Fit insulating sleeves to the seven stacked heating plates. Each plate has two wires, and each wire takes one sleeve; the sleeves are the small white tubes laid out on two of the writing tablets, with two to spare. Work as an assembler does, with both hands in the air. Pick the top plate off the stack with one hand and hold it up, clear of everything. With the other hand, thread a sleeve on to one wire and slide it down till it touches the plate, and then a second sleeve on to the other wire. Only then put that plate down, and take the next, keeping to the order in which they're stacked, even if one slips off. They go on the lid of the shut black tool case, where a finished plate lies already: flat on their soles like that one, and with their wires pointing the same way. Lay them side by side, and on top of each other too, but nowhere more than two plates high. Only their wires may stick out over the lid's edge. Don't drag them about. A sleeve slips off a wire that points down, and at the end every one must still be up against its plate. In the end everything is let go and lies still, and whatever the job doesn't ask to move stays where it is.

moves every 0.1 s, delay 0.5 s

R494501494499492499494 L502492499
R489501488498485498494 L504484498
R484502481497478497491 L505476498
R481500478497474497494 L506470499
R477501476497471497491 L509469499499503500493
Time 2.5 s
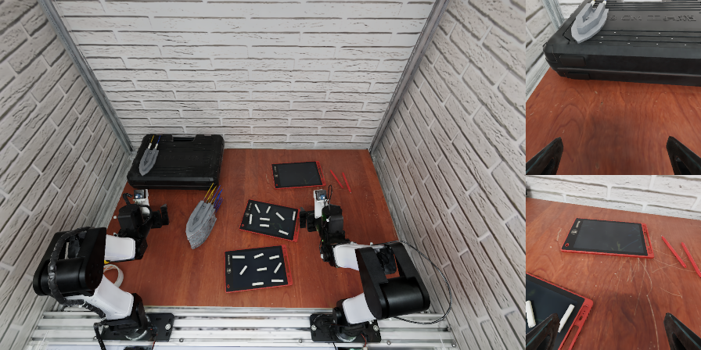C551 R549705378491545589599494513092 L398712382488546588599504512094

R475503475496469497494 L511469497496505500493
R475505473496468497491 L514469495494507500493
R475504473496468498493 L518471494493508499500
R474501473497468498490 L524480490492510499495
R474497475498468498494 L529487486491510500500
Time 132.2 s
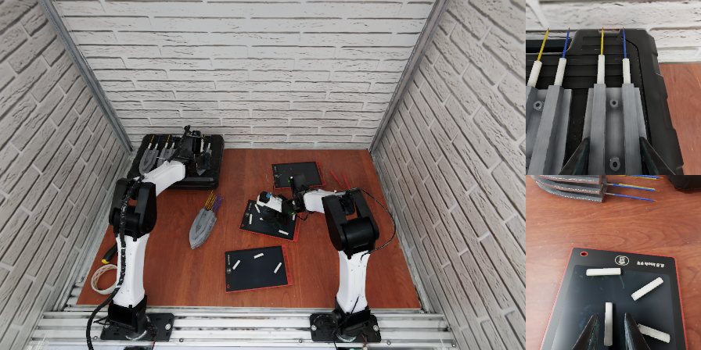C551 R503721376425565508512501599021 L438706438501565576600500499042

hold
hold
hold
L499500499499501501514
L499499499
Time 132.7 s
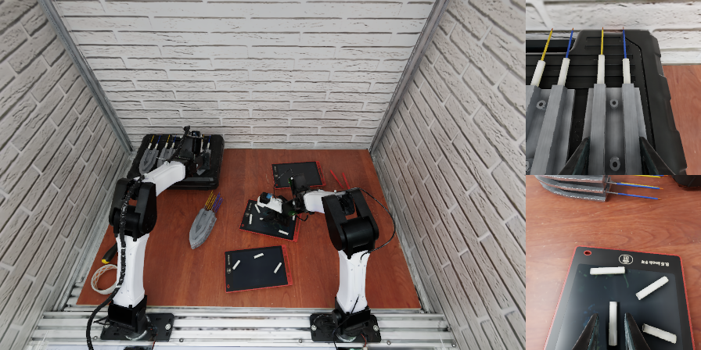C551 R503721375425565507511502599021 L438706438500565576600500500042

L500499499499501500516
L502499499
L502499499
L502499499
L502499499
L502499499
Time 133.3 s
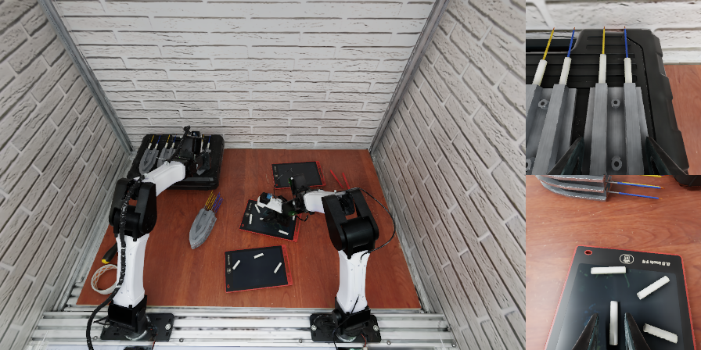C551 R503721375425565507511502599021 L437706438499565576600501500056

L502492499
L502485499
L502469498
L502452497
L503447485503502500500
L505444474505503499500
L505447464506504499500
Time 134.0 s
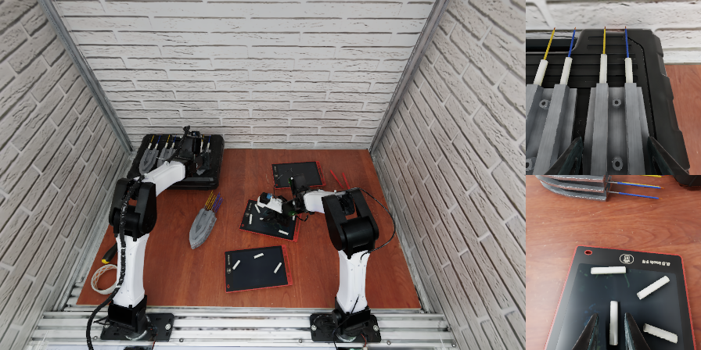C551 R503721375425565507511502599021 L437706438499567574600501500057

L507460460506505499500
L510473459506506499500
L512482459506507499500
L511480476507505499500
L511477479509505498500
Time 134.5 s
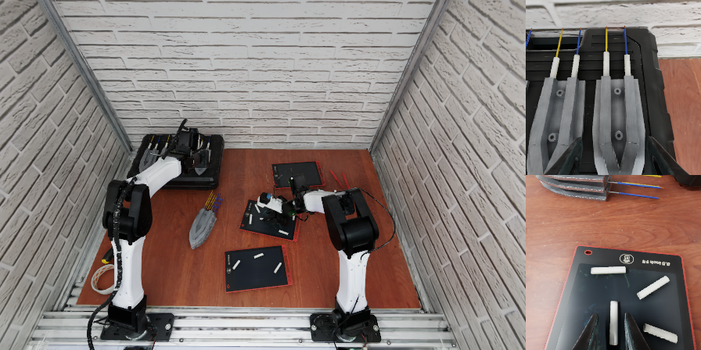C551 R503721375425565507511502599021 L436696430500569572600502499057

L511476478510505498500
L510482466509505498500
L510479478509504498500
L510481480510504497500
L510485479510504497500
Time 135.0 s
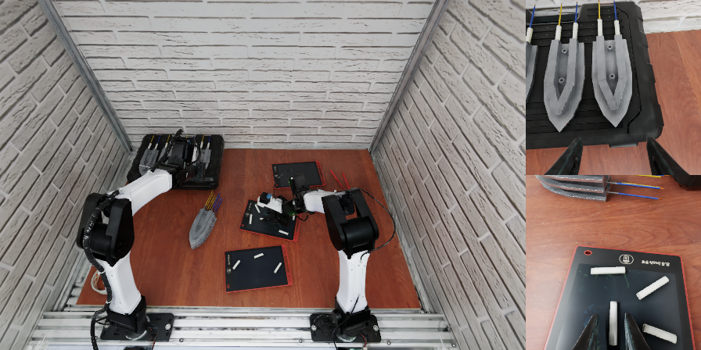C551 R503721375425565507511502599021 L437695411504572570600502492057

L510493468509505497500
L510488479509504497500
L510487482510504497500
L510489482510504497500
L510497472509505497500
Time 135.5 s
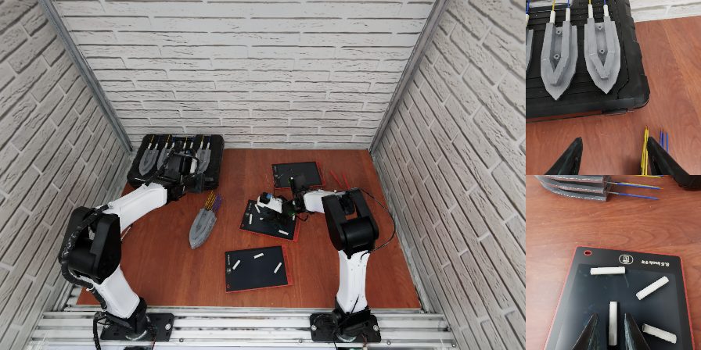C551 R503721375425565507511502599021 L439697398506571570599502488057

L509493481509504497500
L509492482509504497500
L510493481510504496500
L510497475509504497500
L509494482508503497500
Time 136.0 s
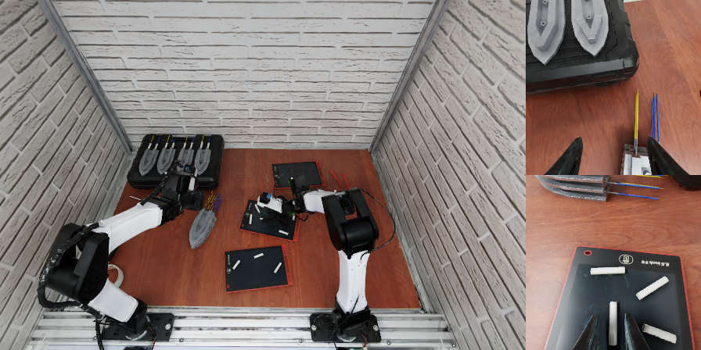C551 R503721375425565507511502599021 L440703382511572569598502482057

L508491488509502496500
L507490492509501496500
L506492491508501497500
L505491493508500497500
L504489497508499496500
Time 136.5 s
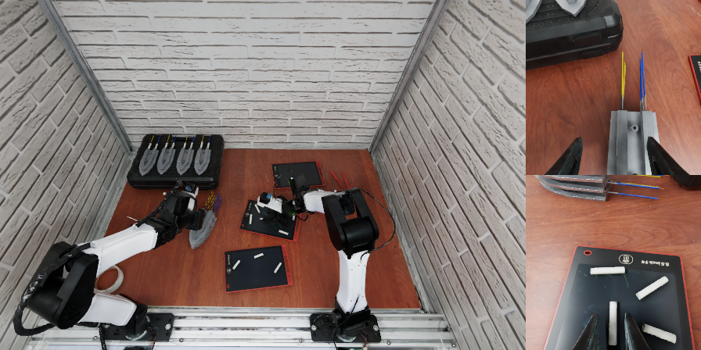C551 R503721375425565507511502599021 L442707370515572568597502476057

L504489498508498496500
L504488500508498496500
L504489500507499497500
L503489501507499497500
L503489501507499497500
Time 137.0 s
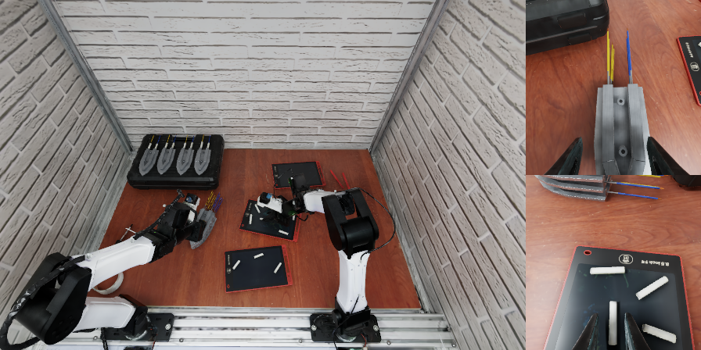C551 R503721375425565507511502599022 L443710364518571568596502472057

L503489502507498497500
L503487505507498497500
L503486507507498496500
L503486508507498496500
L503486508507498496500
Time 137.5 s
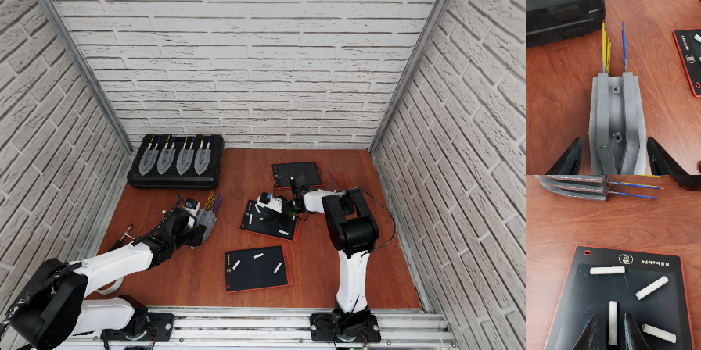C551 R503721375425565507511502599022 L443711361519570568596502471057

L503486507507498497500
L502488506506498497500
L501492504504499498500
L500497502
hold
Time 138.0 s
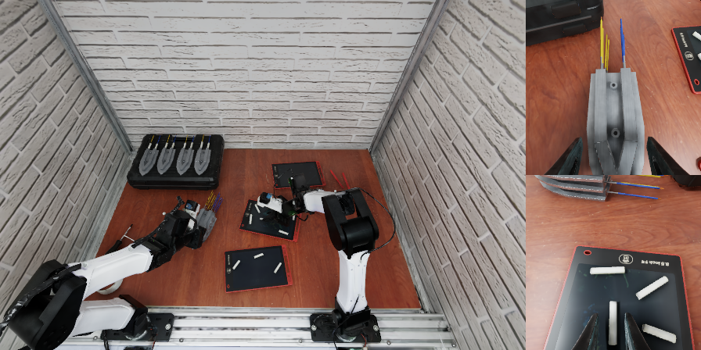C551 R503721375425565507511502599022 L444710361519569570596502472057

hold
hold
hold
R501503500500501500500 L501504504
R501505500 L502506509
